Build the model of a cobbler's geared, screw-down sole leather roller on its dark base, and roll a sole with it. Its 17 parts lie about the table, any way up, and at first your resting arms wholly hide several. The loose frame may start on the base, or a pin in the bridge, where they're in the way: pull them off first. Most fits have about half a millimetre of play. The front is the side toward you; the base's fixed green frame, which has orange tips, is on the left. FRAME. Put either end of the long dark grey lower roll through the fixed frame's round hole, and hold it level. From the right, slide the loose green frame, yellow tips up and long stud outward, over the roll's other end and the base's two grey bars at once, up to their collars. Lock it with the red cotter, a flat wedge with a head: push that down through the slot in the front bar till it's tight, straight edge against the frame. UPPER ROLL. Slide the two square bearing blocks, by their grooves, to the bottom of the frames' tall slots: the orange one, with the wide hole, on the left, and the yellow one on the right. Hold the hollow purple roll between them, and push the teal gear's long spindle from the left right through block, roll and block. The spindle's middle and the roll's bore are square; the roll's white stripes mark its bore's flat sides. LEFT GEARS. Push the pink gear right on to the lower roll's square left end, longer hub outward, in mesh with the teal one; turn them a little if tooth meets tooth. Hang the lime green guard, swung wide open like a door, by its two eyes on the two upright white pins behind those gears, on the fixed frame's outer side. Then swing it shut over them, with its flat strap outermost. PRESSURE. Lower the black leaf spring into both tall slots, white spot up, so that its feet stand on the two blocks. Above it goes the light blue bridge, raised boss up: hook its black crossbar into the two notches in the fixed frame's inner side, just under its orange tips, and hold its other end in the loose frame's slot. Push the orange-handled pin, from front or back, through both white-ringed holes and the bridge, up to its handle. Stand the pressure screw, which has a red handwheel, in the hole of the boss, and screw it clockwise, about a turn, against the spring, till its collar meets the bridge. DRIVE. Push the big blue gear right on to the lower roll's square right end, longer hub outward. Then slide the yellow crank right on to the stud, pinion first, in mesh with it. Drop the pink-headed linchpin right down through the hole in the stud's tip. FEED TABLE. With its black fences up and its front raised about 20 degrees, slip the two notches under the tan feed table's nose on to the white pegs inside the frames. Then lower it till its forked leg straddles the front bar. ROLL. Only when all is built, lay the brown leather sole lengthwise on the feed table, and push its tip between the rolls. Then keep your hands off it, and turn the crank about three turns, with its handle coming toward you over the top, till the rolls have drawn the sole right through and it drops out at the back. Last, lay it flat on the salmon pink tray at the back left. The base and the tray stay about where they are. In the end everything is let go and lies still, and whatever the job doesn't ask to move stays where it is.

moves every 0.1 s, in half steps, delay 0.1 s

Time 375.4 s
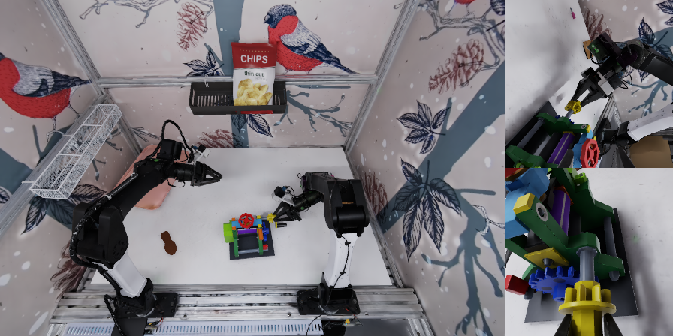C551 R523703354418550473490535593020 L476662373591541506541415468031

R500500500500500500490
hold
hold
hold
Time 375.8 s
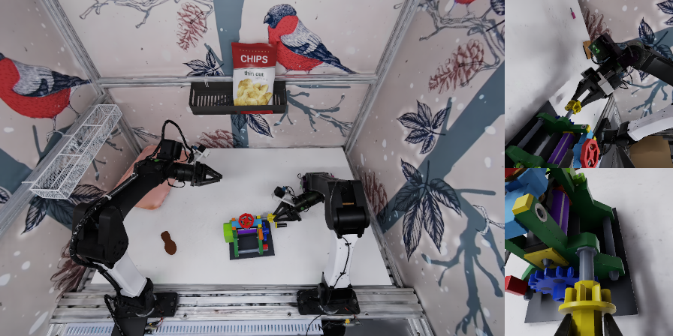C551 R523703354418550473491535593020 L476662373591541506541415468031

R496498498485500503490
R496498500471500507490
R496498500487500511490
R496498500510502512490
R496498500532504512490
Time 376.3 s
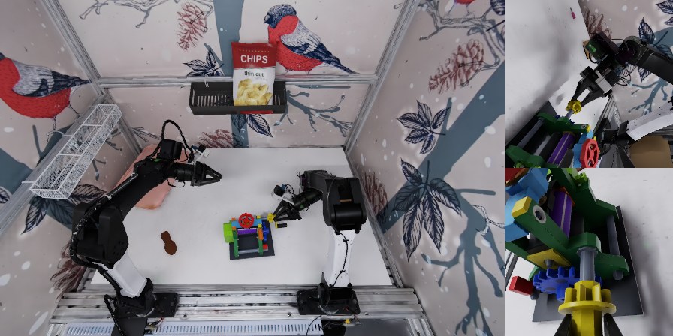C551 R523703354418548469490541590020 L476662373591541506541415468031

R496498500544504514490
R497498501520502509490
R497498501490502506490
R491498500479502505490
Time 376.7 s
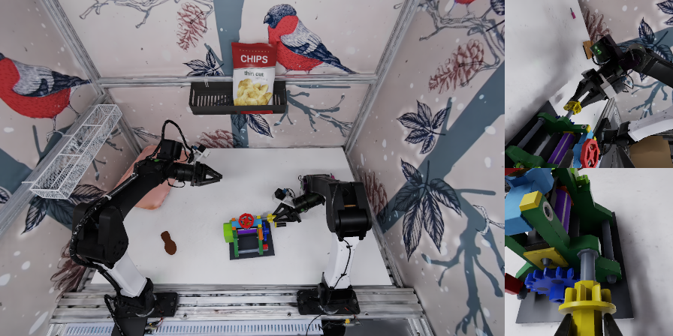C551 R523703354417550476489527596020 L476662373591541506541415468031

R485498499484502505490
R481498497490502506490
R479498498493502505490
R475498496494502506490
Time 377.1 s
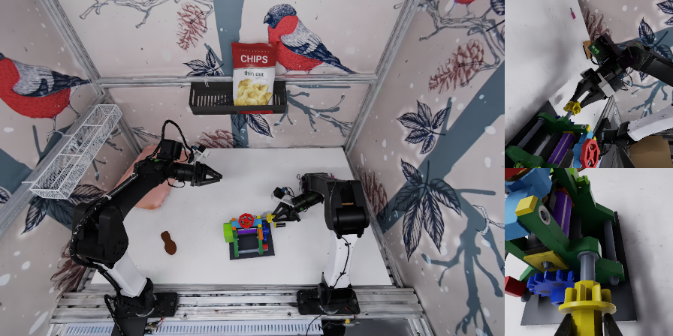C551 R522703354417550473489532594020 L476662373591541506541415468031

R475498496494502506490
R472498497496502507490
R469498495496502507490
R464498495498502508490
